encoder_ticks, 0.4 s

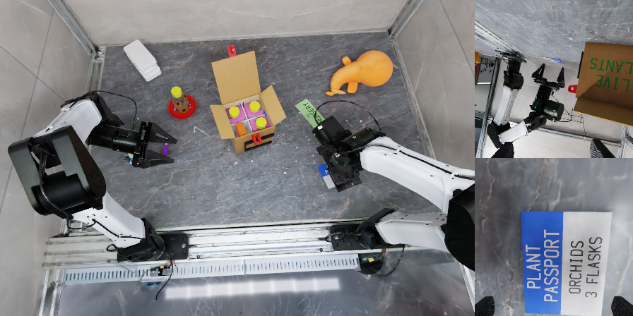R joints 28 80 39 -48 14 99, 202 -245 42, 12 -21 -97, -95 -32 -5, 94. L joints 16 106 67 -91 56 -56, 247 233 147, -12 -90 -43, 98 -4 -19, 57. Camera -21 53 804, 34 0 -94, -5 -100 -2
2363,2959,2493,1501,2207,3178,94,2234,3259,2809,1010,2680,1408,57

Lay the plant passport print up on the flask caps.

2363,2976,2490,1488,2214,3188,94,2235,3259,2807,990,2678,1409,58
